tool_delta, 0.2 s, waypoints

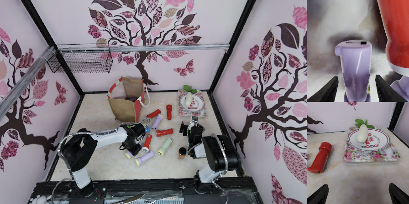R 236 824 493, 7 34 94, 100 3 -8, 93. L -144 888 340, 0 100 1, 78 0 -63, 62. Camera 913, -1 77 64, 100 1 0

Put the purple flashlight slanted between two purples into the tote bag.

L499500511500499500457
